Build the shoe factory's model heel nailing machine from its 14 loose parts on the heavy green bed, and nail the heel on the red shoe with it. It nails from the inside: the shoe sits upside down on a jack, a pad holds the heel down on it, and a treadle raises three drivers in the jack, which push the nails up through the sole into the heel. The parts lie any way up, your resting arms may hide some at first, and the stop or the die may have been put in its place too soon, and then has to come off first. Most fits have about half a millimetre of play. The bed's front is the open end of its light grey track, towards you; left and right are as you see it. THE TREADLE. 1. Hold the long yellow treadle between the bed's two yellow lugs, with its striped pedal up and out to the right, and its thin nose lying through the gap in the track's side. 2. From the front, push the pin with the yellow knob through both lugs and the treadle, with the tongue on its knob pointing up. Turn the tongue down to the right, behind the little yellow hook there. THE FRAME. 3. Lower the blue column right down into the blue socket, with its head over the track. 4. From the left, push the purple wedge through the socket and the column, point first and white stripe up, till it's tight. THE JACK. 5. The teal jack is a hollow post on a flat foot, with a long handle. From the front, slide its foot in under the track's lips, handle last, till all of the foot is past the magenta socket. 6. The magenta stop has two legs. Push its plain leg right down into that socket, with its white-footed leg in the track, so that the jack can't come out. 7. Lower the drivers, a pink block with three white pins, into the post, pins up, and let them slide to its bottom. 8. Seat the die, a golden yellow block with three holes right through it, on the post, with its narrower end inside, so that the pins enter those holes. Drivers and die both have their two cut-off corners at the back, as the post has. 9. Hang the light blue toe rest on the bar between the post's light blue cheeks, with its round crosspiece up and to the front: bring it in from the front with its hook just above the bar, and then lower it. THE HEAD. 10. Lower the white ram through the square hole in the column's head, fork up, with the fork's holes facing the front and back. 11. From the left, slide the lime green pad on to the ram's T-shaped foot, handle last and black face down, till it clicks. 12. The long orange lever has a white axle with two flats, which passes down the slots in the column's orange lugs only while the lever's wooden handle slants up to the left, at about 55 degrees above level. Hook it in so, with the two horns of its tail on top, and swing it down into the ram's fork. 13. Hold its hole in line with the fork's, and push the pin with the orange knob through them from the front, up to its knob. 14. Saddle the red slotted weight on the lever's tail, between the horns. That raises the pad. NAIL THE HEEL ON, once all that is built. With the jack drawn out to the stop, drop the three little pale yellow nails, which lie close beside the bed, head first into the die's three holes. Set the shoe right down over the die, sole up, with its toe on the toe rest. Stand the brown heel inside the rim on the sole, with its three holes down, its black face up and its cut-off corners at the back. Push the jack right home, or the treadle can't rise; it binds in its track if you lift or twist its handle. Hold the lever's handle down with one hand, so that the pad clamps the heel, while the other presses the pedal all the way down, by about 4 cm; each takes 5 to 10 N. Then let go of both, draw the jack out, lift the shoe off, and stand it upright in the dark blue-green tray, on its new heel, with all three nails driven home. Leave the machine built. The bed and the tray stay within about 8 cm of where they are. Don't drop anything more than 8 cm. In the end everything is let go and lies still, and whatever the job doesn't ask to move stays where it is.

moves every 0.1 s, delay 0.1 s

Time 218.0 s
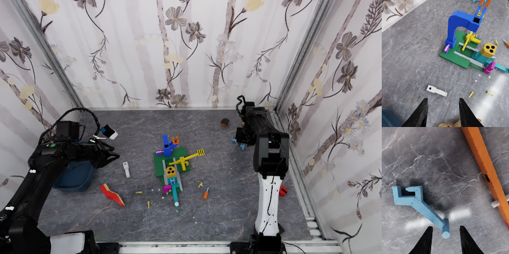C550 R566718400503600507597499475032 L425673363553571546564501424037

R500499500500500500467
R500499500500500500487
R499499500500500500492
R499499500500500500492
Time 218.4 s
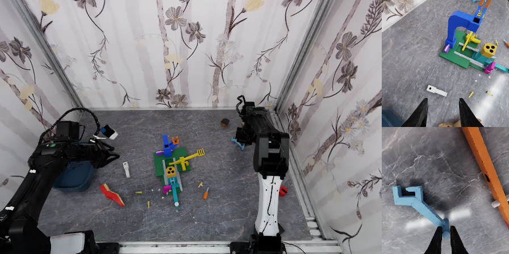C550 R566718400502600507597499475009 L425673363553571546564501424037

R499499500500500500492
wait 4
R499490500 L508508508503495503500
R500481500 L516516515506490507500
R499467500501500501492 L525516525509484506500
R498457499 L526509533512479504500
R497462497 L515498535513479501500
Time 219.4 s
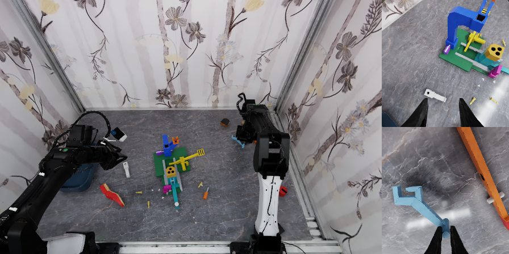C550 R566713401502600507597499475009 L432678366547573550568506427037

R492458495502503504492 L512491534515478498500
R486455493504505506492 L513489532514479495500
R483449493505507508492 L516490529513480494500
R477442494508508511492 L520487527513481491500
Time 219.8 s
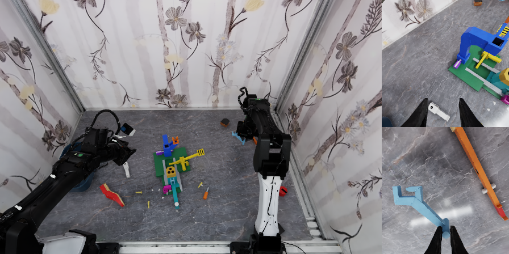C550 R564706400500600506596502472009 L439677373538566565579514440037

R471439496510509513492 L521486526514481488500
R470447495510509513492 L518486522513483488500
R467450495509509515492 L520483519513483486500
R465452494509510518492 L522479518514482483500
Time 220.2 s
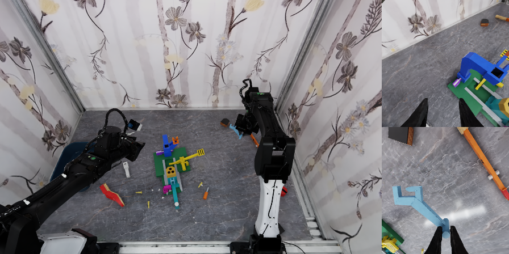C550 R558693399490599514592514463009 L447674378535556576587512452037

R470460494507509516492 L518481515512485485500
R468460492507509517492 L518481512511485483495
R465460492507509519492 L519479510512485481495
R469466493507507516492 L516482507510487483500
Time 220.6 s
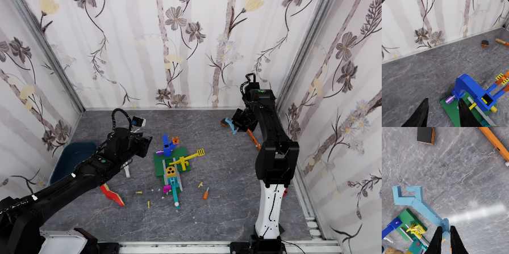C550 R550683398478596520585529455009 L455670381532544584593503463034

R467462494508507518492 L518482505510488481500
R465459495508507520492 L517480504510487479500
R470464496507506517492 L514484503509489482500
R468461494507505519492 L516484500508489480500
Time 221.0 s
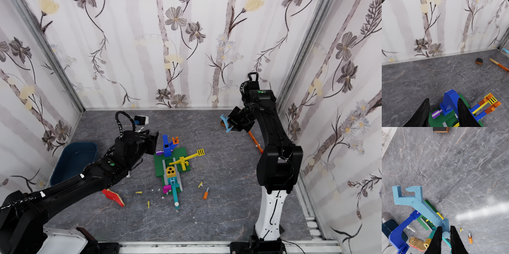C550 R541676395466591524575542448009 L462665382531532589595491470033

R465460491507506521492 L515482500508488478500
R470465492506504518492 L512485499507490481500
R468460490506504520492 L513484497507491479500
R466458490506503522492 L512481496508490477500
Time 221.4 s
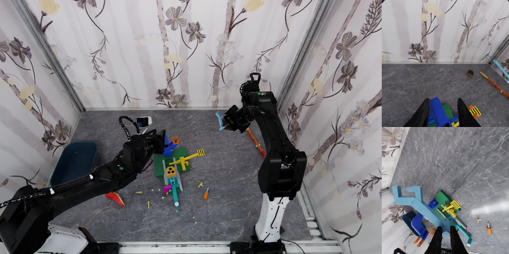C550 R534669392454584528563553444009 L469662381530522593594476476033

R472465490505502519492 L511484495507492480500
R469461486505501521492 L513486493506492479500
R468459484505501522492 L511485493505492476500
R472464486505501519492 L509488493504493480500
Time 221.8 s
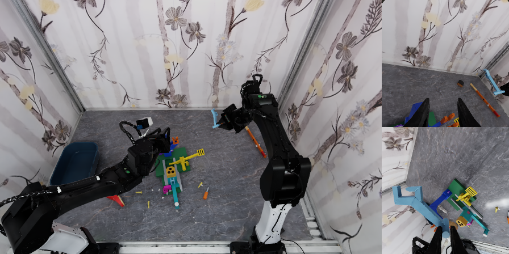C550 R527663388442576530550562440009 L474658380528513595589461479033

R470460483504499521492 L510487492504493478495
R469458480503499523492 L510485491505493475495
R474465483503498519492 L509487492504494479500
R475465480503497519492 L510486490504494477500
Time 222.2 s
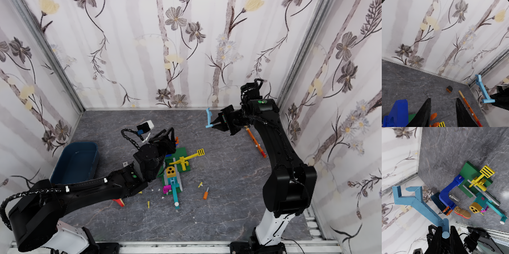C550 R519656382430565530537568436009 L479656377526506596581445481028

R476464480503496519492 L510484488504494474500
R481470484504497515492 L514483485504494470500
R486474490505497511492 L515483484504494468500
R491479496507497507492 L513482484503494466500
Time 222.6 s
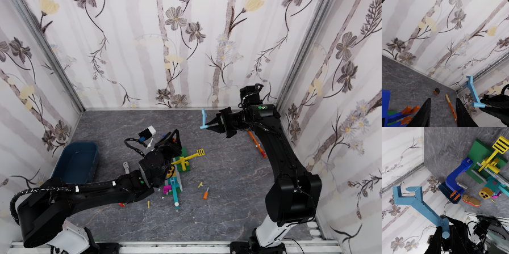C550 R515651377422556528527570434009 L484655373524499597569429482028

R493484498507497505492 L511483484502494466500
R494486498507497504492 L510485484501495466500
R495486497507497504492 L511488484501496466500
R495487497506497503492 L511492483500496466500
